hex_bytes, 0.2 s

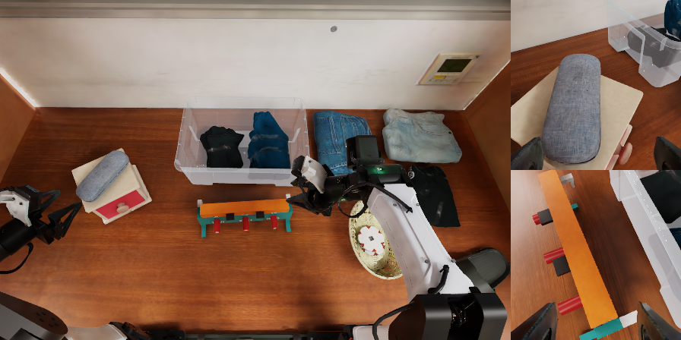R 100 623 273, -73 65 18, 30 6 95, 47. L -441 615 248, 44 37 82, 88 -2 -47, 67. Camera 820, 1 88 47, 100 -1 0

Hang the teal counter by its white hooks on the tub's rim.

8427959B99CA7266747F4888ACE85E83780E80AAB1
